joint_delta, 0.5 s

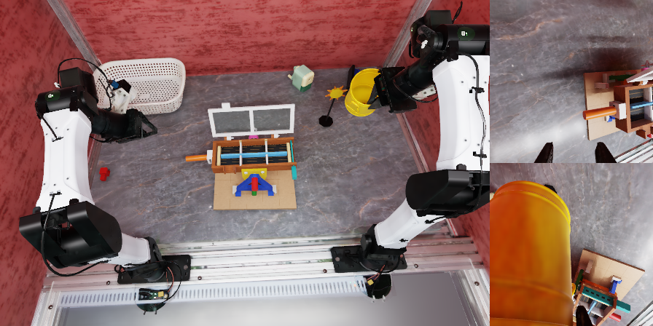R joints -7 95 117 -95 -15 76, 316 -294 296, 30 22 -93, -94 -12 -33, 5. L joints 13 83 87 -76 31 10, 308 285 243, 37 -44 -82, -12 -90 42, 33. Camera -133 34 831, 49 0 -87, -5 -100 -2

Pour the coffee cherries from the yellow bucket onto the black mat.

R607374447520489197495 L500500500500500500501
